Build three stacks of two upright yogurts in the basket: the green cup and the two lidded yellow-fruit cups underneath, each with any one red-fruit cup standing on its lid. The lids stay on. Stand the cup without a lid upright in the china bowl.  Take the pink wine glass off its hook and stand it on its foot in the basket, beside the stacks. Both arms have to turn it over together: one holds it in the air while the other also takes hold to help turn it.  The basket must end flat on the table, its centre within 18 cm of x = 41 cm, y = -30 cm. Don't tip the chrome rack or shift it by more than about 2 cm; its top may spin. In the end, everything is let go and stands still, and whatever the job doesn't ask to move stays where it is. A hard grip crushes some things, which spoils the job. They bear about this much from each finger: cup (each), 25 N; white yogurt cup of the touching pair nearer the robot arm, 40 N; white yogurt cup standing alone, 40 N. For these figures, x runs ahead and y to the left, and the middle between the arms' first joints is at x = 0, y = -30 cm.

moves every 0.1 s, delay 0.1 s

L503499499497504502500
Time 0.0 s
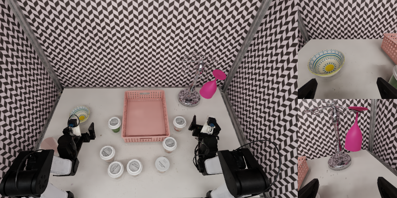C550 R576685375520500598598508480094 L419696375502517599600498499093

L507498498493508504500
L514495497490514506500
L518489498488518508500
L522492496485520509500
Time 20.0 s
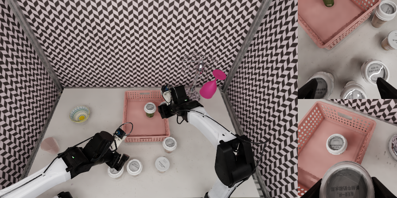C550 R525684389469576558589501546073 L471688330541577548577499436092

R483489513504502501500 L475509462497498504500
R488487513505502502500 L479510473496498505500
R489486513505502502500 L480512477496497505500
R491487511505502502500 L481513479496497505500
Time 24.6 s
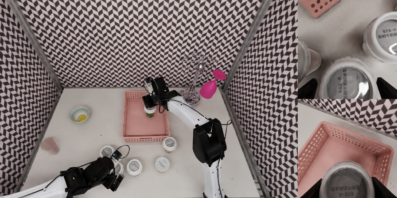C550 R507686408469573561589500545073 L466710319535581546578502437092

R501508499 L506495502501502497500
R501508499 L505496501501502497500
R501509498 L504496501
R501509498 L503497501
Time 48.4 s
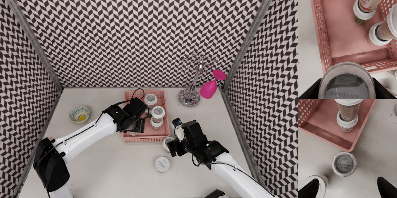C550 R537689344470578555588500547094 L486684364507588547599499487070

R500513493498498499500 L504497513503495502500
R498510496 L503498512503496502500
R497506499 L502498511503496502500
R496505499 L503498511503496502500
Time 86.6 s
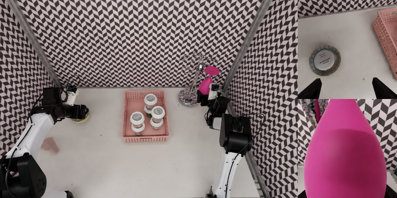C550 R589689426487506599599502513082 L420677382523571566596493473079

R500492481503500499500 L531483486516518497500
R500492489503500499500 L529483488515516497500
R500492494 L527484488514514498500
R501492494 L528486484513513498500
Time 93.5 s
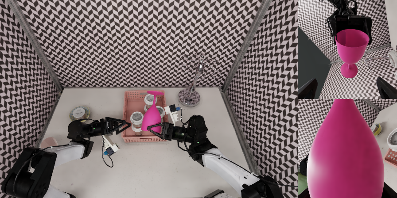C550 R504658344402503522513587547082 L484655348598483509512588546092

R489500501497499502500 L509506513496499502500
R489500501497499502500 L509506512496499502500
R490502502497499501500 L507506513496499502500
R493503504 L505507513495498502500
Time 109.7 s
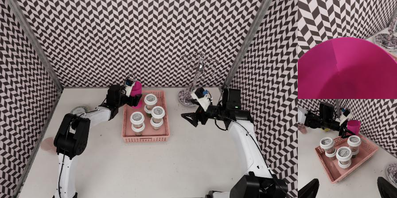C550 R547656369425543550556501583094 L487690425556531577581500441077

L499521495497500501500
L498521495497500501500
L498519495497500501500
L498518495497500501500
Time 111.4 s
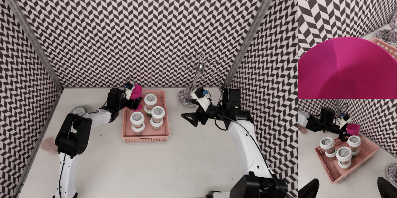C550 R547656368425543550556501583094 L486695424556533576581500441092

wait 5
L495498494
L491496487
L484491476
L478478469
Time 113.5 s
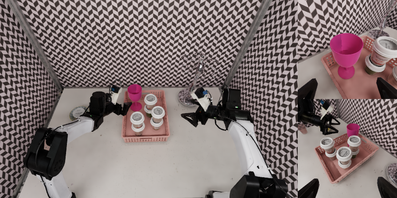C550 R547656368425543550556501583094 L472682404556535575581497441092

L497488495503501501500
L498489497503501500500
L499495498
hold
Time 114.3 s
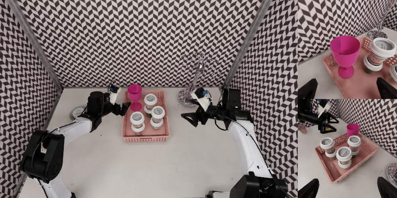C550 R547656368425543550556501583094 L471679402557533575580499440092

hold
hold
hold
hold
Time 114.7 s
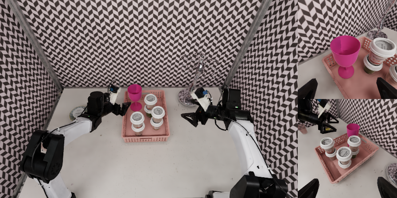C550 R547656368425543550556501583094 L471679402557533575580499440092

hold
hold
hold
hold
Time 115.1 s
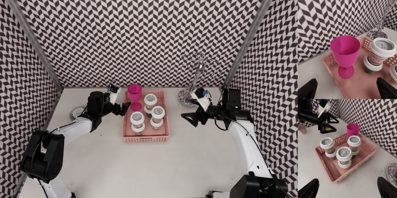C550 R547656368425543550556501583094 L471679402557533575580499440092

hold
hold
hold
hold
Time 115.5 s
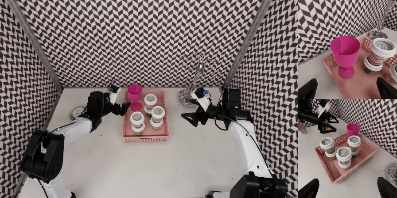C550 R547656368425543550556501583094 L471679402557533575580499440092

done
